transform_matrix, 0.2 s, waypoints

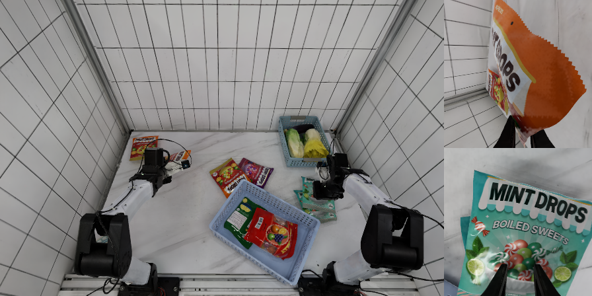R 325 -340 64, 27 1 -96, 0 -100 -1, 31. L 416 301 129, 73 7 -68, -65 -24 -72, 12. Camera -126 55 890, 65 0 -76, 0 -100 0
right matrix: 0.963 0.004 0.268 0.325 0.002 -1.000 0.008 -0.340 0.268 -0.007 -0.963 0.064; gripper: 0.031
left matrix: 0.217 -0.646 0.732 0.416 -0.967 -0.242 0.073 0.301 0.130 -0.724 -0.678 0.129; gripper: 0.012

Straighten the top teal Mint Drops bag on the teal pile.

right matrix: 0.963 0.004 0.270 0.325 0.004 -1.000 0.001 -0.341 0.270 0.000 -0.963 0.059; gripper: 0.030
left matrix: 0.498 -0.587 0.639 0.397 -0.856 -0.451 0.253 0.308 0.140 -0.673 -0.727 0.143; gripper: 0.000
